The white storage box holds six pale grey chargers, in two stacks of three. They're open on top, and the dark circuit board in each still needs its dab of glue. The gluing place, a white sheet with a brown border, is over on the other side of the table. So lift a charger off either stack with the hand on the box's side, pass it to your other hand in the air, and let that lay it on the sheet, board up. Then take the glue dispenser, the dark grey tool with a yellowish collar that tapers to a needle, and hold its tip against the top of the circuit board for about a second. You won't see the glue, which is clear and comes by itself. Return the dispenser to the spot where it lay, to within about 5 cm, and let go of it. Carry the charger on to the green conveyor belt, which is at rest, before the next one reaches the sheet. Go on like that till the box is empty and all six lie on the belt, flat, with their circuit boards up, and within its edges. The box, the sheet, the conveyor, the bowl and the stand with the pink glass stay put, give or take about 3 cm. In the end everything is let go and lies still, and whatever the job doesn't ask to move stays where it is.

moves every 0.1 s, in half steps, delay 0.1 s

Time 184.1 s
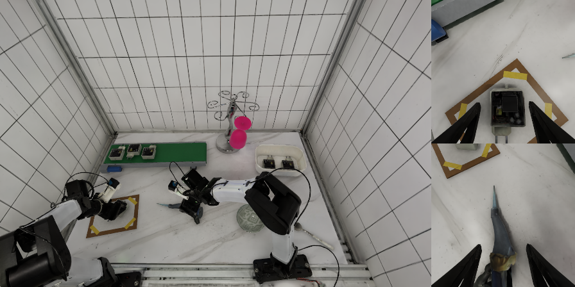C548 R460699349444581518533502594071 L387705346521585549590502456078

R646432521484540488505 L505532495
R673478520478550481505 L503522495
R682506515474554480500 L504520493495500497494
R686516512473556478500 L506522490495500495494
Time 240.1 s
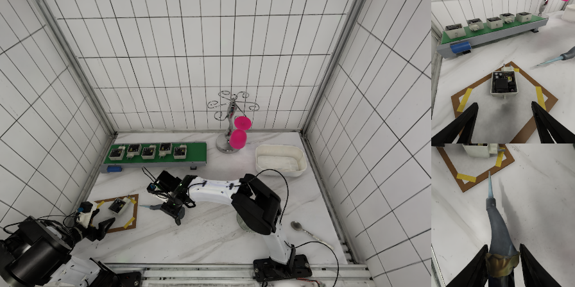C548 R449698342456589515537502593050 L380702334538548579590501456084

R559494534515488531490 L517494533478498510495
R523508525514488529490 L516498543465494518500
R486510516513486525490 L513500548458490520500
R472508512511488524490 L499500550456484522500
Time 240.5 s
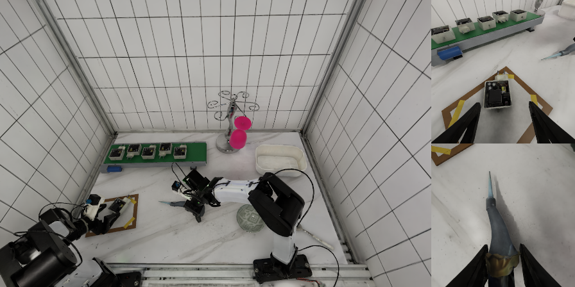C548 R466705347452586517538503592050 L387699339541555573587500450078

R469502515510490520490 L485506545460480521500
R474508511507494517490 L482514534464480520500
R481506507506494513490 L478526518473482516500
R483502505505494511490 L476532511480484512500
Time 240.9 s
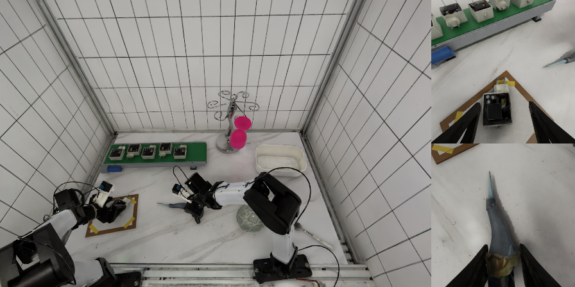C548 R464709347447583518535502594050 L390698346536568564587500452078

R483494507503496510523 L474526505486488510500
R485494506503496510523 L475516507492490510500
R489494505502496508518 L477508508497494511500
R494498502 L480506510496494509500
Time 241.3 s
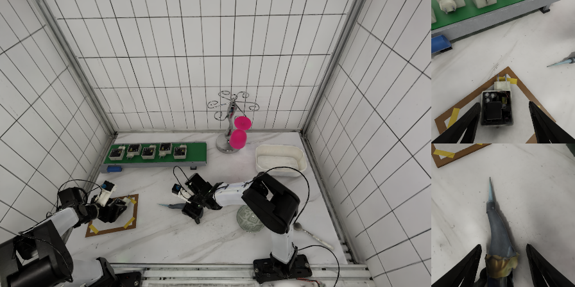C548 R462708348444580520534501594071 L390701345533573560589497455078

L482506509498496509500
R501504498 L482506509498496509500
R501504496 L484502509498496509500
R503504497 L488498509500498506500
